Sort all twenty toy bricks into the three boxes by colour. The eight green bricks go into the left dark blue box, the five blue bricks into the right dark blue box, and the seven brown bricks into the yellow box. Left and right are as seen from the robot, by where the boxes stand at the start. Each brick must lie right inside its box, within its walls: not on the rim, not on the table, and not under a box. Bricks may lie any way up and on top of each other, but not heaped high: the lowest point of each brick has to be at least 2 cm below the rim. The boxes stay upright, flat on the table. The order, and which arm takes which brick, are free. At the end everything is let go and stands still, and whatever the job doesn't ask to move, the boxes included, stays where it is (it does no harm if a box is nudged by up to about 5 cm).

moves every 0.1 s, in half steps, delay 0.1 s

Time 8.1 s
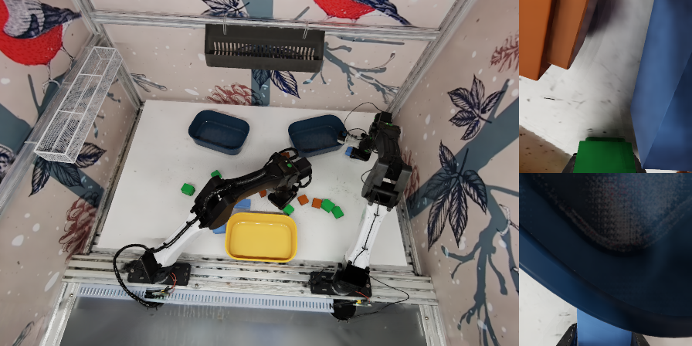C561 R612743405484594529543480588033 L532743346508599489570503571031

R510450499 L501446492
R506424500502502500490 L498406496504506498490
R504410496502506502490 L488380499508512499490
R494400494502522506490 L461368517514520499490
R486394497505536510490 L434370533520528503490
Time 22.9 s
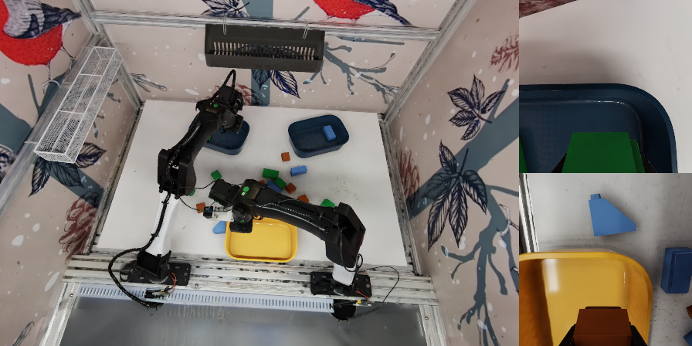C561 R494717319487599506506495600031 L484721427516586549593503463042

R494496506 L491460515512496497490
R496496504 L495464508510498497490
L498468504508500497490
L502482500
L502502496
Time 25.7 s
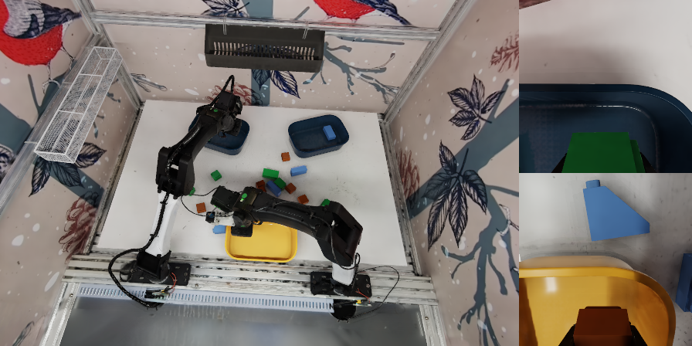C561 R495732319489599506506495600031 L482731429514585550594505465042

R489554509505500508490 L505554516506500498490
R491530509505500508490 L503540510
R496518506 L500532504
R502512504 L498526500
R506512500 L498526498
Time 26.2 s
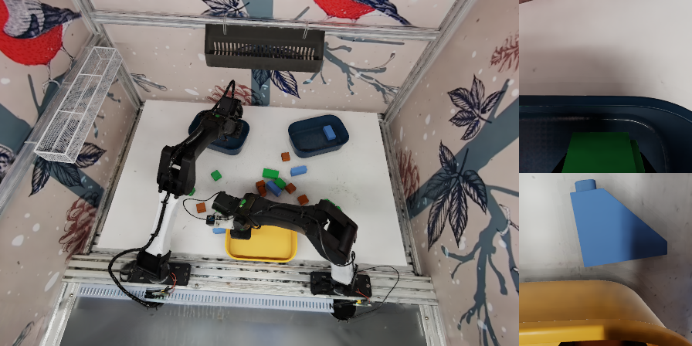C561 R492737320485599508506493600031 L483734431516583554594505465042

R510512497500500498514 L496526496496500500514
R510510497498500498512 L496524496496500502512
R506506500500500498511 L498516498498500500511
L498510498
L498504498
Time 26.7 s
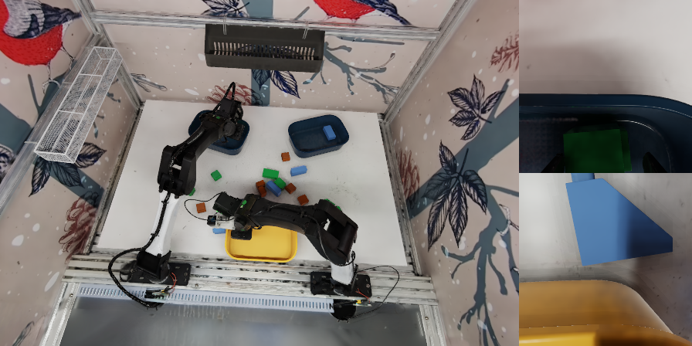C561 R493739320486599508507493600042 L483737431515584553594505465053

hold
R502478496 L498472500
R502454496 L498448498
R506416502 L498414496
R505376514502496500500 L498382496
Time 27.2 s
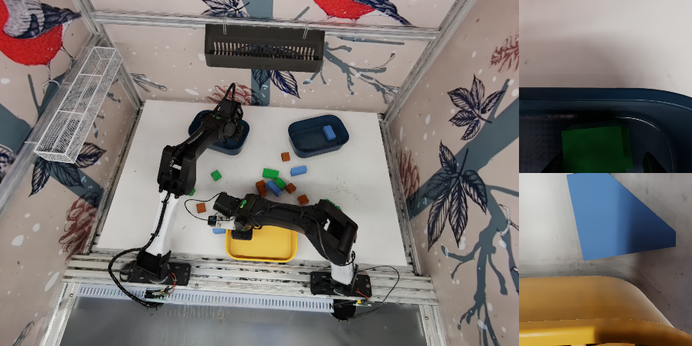C561 R494737320488599507507494600042 L483736430515584552594505465053

R526366548506494502514 L490378475494510504500
R554370576508492499514 L482392447485518511500
R584404604508490493508 L469420404477526518500
R595430617507486491500 L461436374474532522500
R593454624507480491500 L457446351471534520500
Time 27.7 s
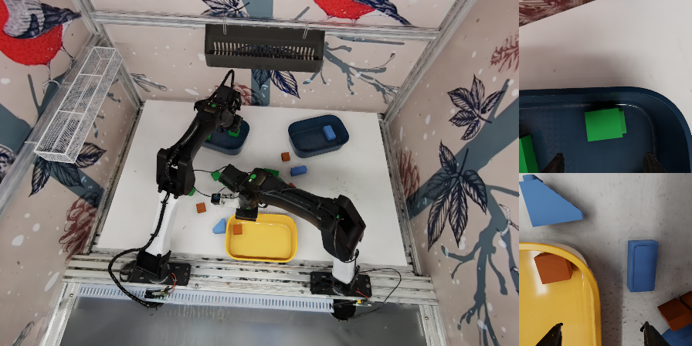C561 R502719338487599511508490599055 L480723423512589544591508458053

R587470626507478489500 L459436351479538516500
R579484627505476490500 L463446354483538511500
R577492625505474490500 L463460354483540511500
R577492625505474490500 L466478360481540509500
R577488627505474490500 L468494360478542508500
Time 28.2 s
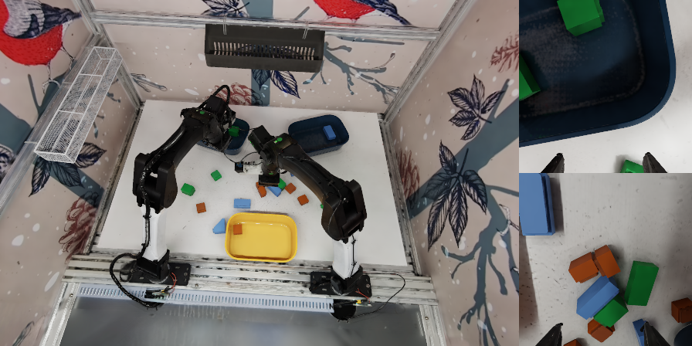C561 R520717367492598516502485599055 L470719396510595528580509441053

R575490627505476490500 L475516379478542508500
R577498625503476490500 L481532399478542506500
R572526605501478490500 L491536432478542504500
R565550590501478490500 L499534458476542502500
R540564549499478488500 L504514478484532499500
